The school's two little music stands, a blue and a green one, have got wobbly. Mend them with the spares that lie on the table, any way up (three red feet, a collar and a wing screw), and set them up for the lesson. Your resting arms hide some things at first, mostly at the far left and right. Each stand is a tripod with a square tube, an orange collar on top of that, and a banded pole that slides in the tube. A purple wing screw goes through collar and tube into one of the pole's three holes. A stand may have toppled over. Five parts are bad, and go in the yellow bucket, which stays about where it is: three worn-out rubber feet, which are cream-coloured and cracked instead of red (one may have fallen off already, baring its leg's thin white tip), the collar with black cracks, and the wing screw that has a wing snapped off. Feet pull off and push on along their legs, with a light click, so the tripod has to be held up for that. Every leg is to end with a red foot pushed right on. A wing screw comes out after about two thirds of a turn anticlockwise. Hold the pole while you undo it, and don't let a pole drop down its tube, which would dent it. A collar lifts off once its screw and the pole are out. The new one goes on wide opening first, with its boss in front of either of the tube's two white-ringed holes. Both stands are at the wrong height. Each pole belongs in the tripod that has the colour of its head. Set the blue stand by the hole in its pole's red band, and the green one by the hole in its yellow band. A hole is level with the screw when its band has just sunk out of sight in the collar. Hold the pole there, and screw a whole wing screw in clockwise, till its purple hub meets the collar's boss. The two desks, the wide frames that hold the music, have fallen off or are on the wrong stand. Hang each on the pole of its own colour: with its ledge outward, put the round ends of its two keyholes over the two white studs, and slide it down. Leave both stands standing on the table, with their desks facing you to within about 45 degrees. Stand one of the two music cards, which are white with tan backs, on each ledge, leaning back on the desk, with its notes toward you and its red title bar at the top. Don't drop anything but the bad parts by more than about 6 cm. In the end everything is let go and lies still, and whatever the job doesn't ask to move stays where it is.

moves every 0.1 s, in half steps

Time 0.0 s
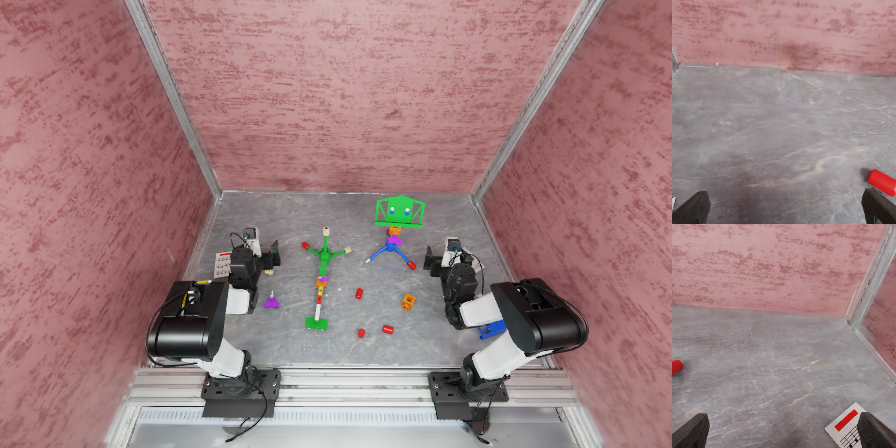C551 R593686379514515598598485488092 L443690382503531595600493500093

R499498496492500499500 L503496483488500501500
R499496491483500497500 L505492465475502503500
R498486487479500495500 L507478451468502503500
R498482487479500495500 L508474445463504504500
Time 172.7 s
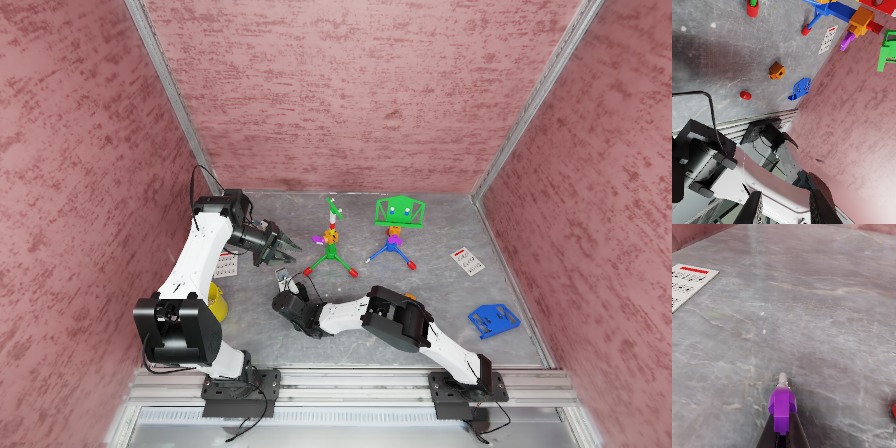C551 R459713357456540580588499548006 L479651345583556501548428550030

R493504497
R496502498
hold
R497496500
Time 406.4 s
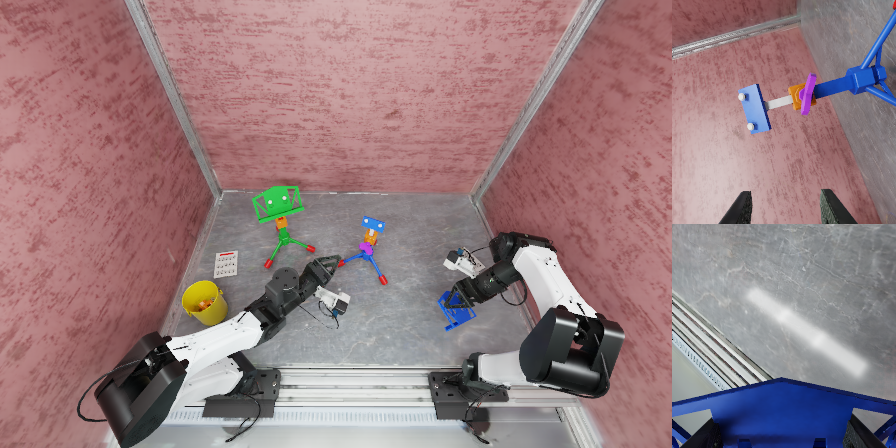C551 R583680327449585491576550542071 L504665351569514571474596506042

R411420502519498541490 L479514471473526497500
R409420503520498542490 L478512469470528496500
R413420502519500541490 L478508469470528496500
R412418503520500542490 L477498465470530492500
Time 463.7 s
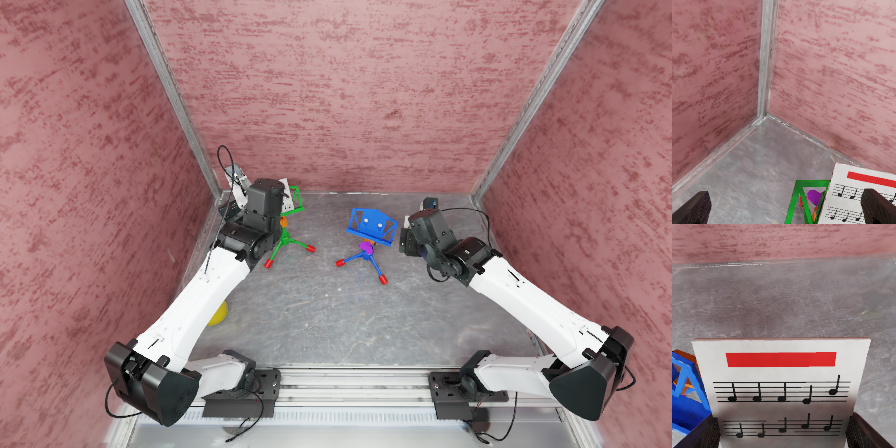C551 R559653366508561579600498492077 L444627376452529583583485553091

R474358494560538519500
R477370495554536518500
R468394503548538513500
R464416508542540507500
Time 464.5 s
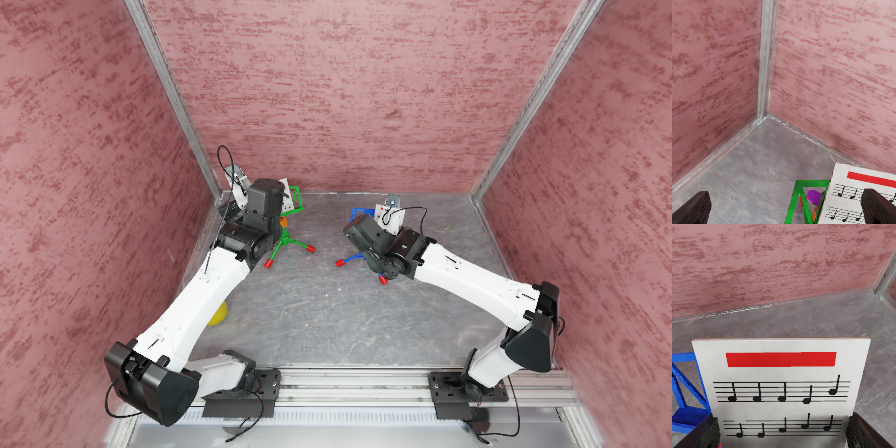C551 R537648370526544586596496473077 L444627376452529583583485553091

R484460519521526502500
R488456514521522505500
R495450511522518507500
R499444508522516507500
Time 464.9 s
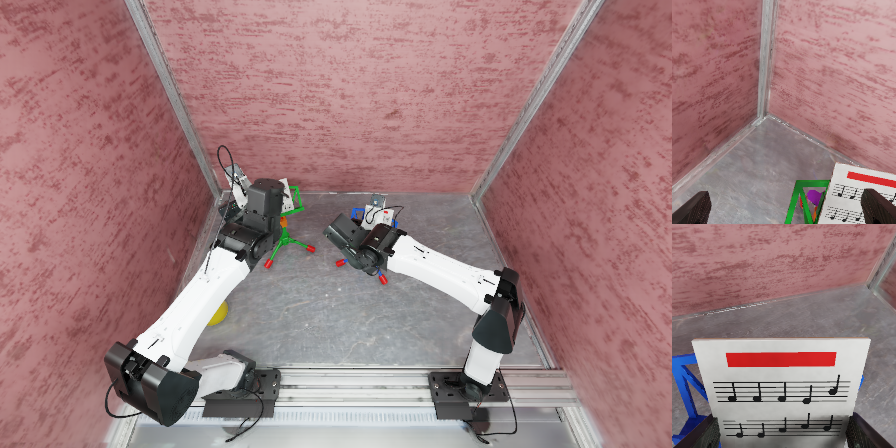C551 R532652373533544583594493467077 L444627376452529583583485553091

R500444507523514505500
R502442506523514505500
R503442505523512505500
R502440506522512507500
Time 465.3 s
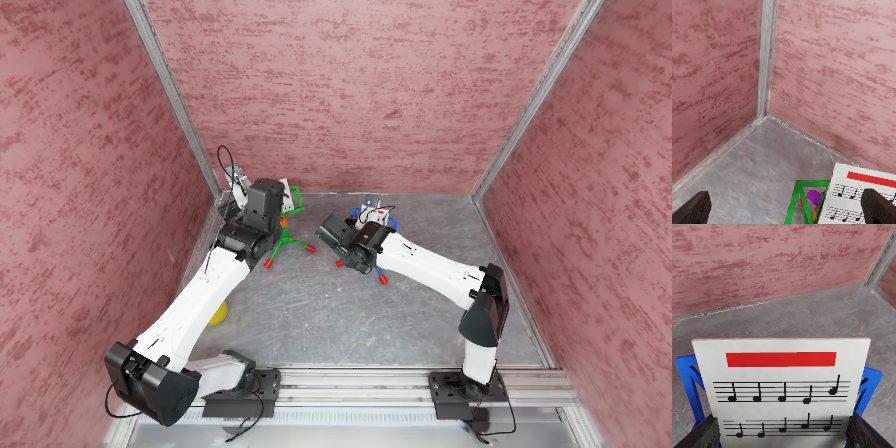C551 R529654374536544582593492464077 L444627376452529583583485553091

R502440506523510508500
R502440506522510507500
R508440504523508505500
R510436503523508505500
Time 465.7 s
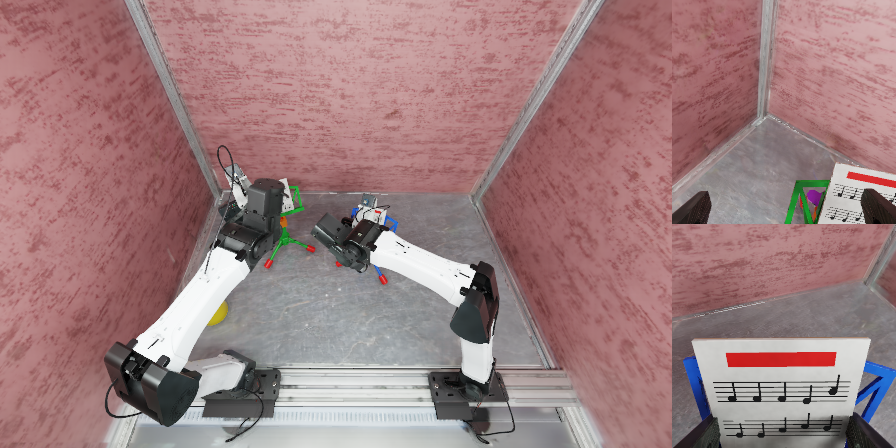C551 R528654375537544582592492463077 L444627376452529583583485553091

R513434501523508505500
R513434501522508507500
R510436500522506507500
R512436499522506507500
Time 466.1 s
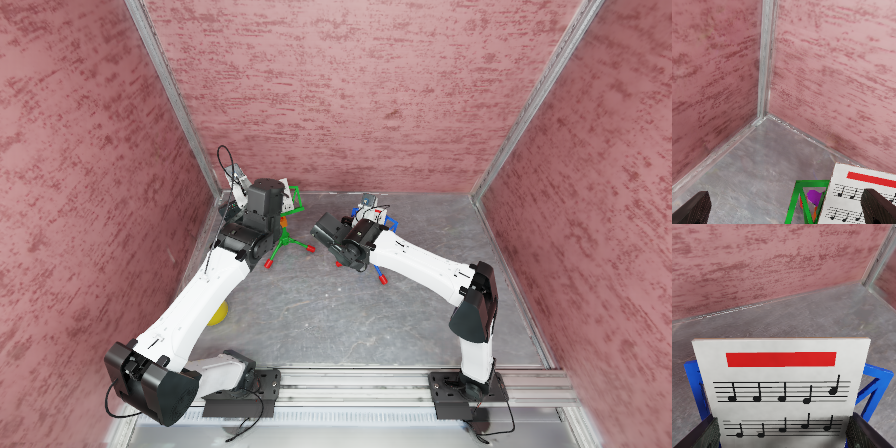C551 R528653375538543582592492462077 L444627376452529583583485553091

R512442499522506507500
R512446499517504507500
R510456500515504507500
R507466500509502506500
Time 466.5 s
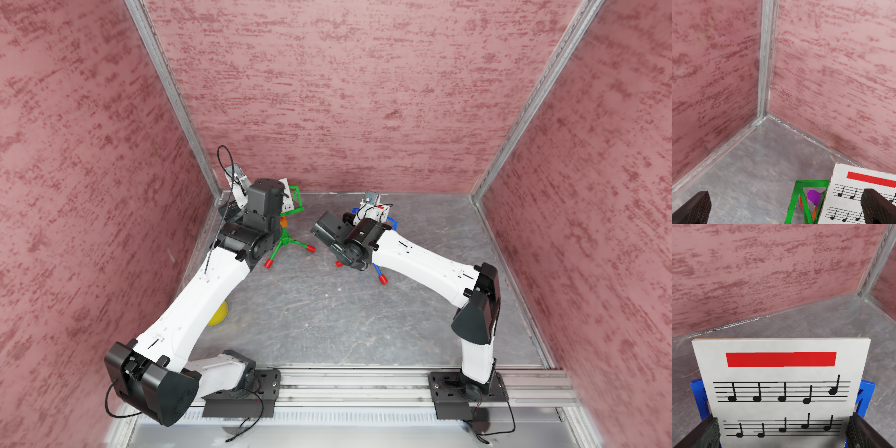C551 R529648375539537584591496460077 L444627376452529583583485553091

R504480499505500504500
hold
R500506500
R500512500
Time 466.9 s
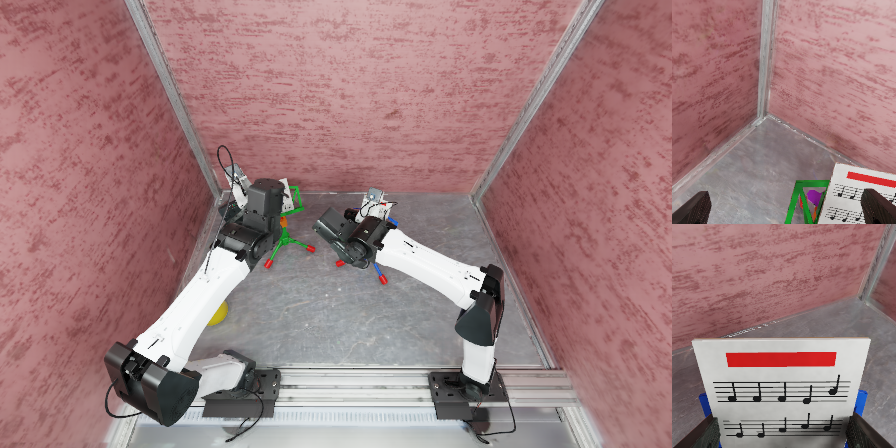C551 R529645375538536585591500459077 L444627376452529583583485553091

R500514500
R500514500
R500512500
R500508500
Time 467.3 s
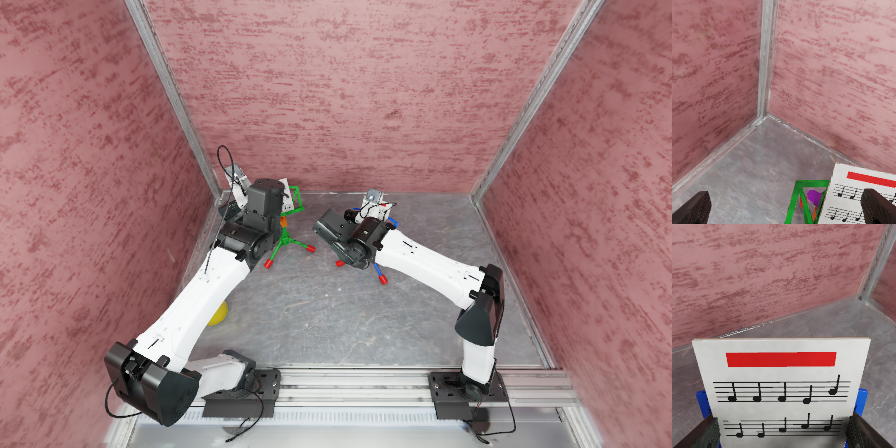C551 R529646375538536585591499459077 L444627376452529583583485553091

R500506500
R500504500
hold
hold
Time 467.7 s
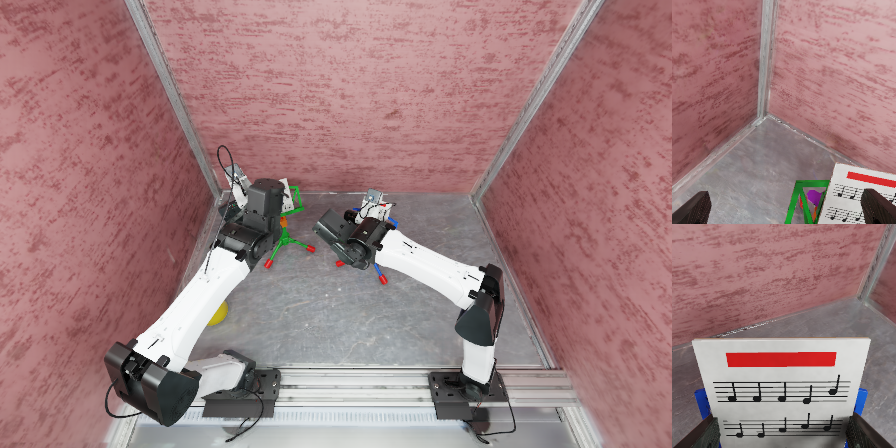C551 R529646375538536585591498460077 L444627376452529583583485553091

R501510512501500504500
R502520523502500506500
R499518520502498506500
R502514520502498506500
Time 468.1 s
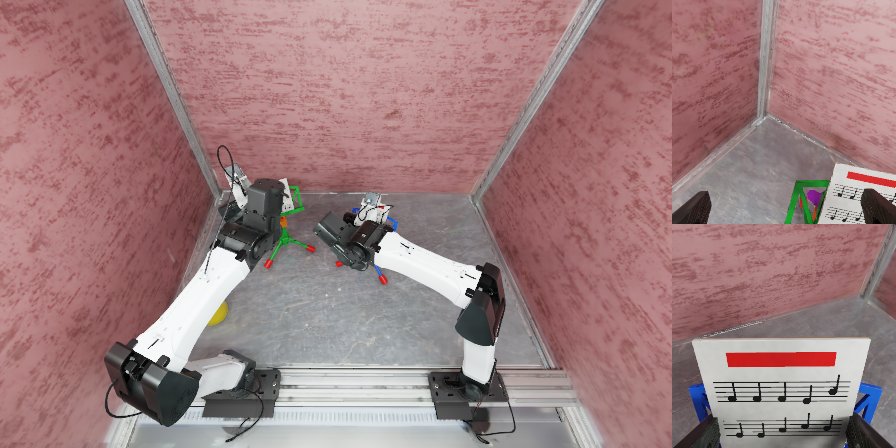C551 R529650377538536585592497460077 L444627376452529583583485553091

R504508519505500507500
R504504517505500507500
R504506512
R503506505501500504500
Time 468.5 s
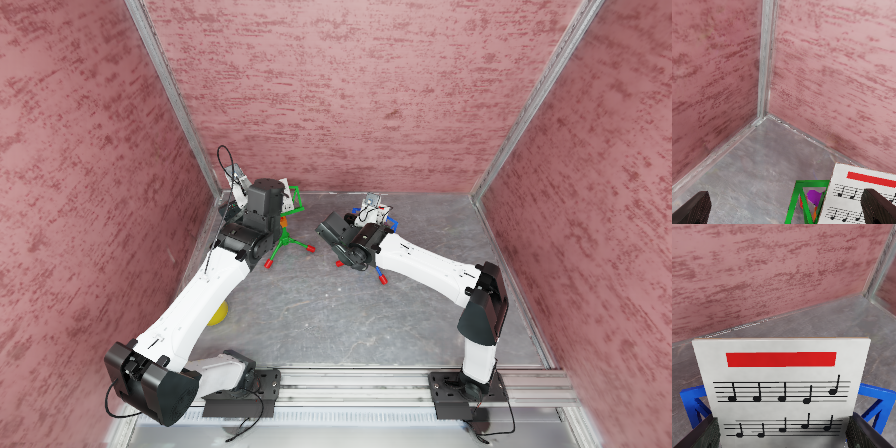C551 R529653378537536586592498461077 L444627376452529583583485553091

R503506500
R503506498
R502510496500500503500
R500508497
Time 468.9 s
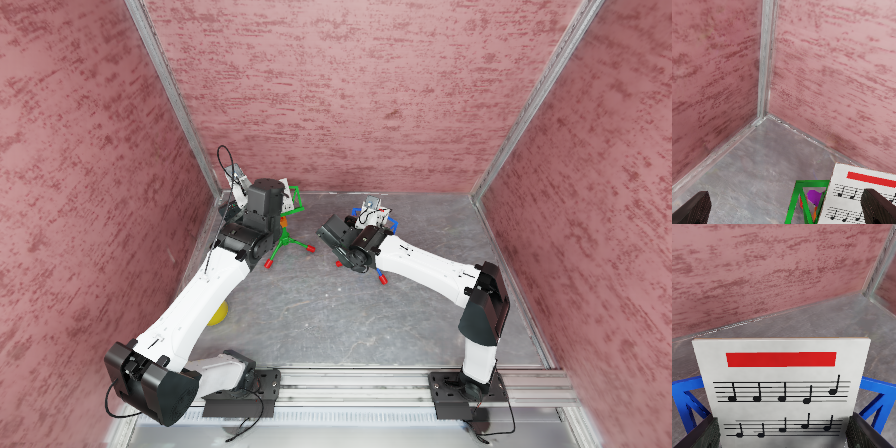C551 R530655378538536585592497461077 L444627376452529583583485553091

hold
hold
hold
hold
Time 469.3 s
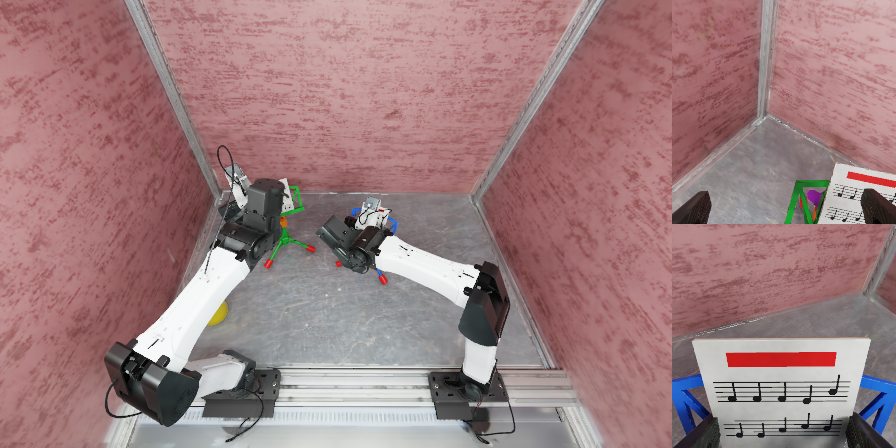C551 R530655378538536585592497461077 L444627376452529583583485553091

R500498500501500504516 L506490484497498502500
R500498500501500504516 L511482468495496503500
R498492480500502500511 L515474455496496505500
R494486460498502494500 L517476448496496505500
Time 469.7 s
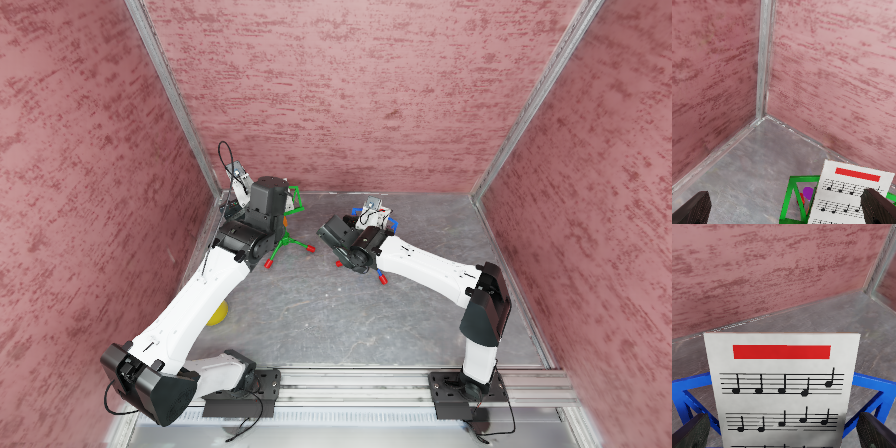C551 R530655377537537585592498460092 L447623373453528583584485553091

R490480448497502492500 L515476448497496502500
R485472444500502493500 L510470449
R492480457500502490500 L503474456502494499500
R497490468500504490500 L495488469500494500500
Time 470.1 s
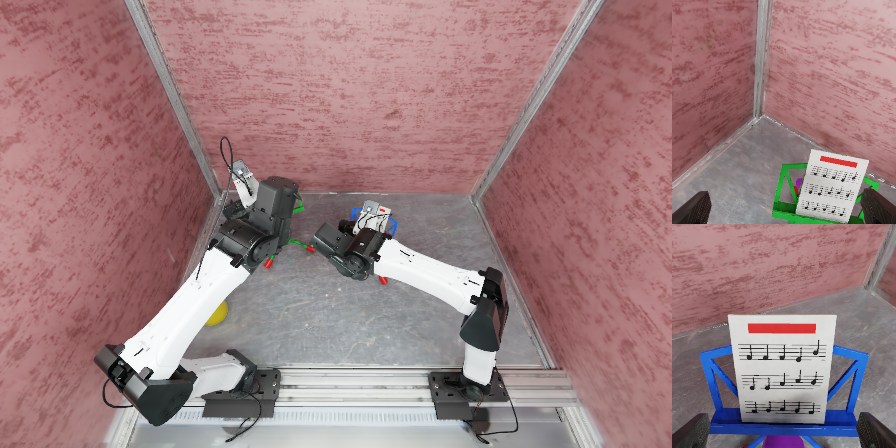C551 R527650369535539585592500462092 L451618368453528584584484552091

R497498475500506490500 L489504478497494502500
R491496480503504490500 L488504484497496502500
R487500482503504490500 L491502487
R490504485502502489500 L492498489
